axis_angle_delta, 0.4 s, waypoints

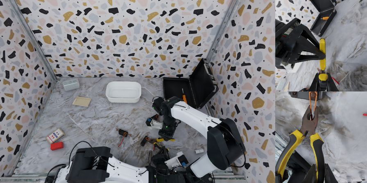R 182 -193 104, -17 -5 -98, 86 -49 -12, 14. L 117 -171 115, 91 -30 -29, -41 -52 -75, 14. Camera -145 -12 855, 66 -4 -75, -3 -100 3

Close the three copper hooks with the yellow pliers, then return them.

right position: -0.5 0.2 0.3; rotation: -0.29 -0.43 -0.86 8.5; gripper: 0.0
left position: 0.9 -0.5 -0.1; rotation: 0.49 0.67 0.56 5.2; gripper: 0.0
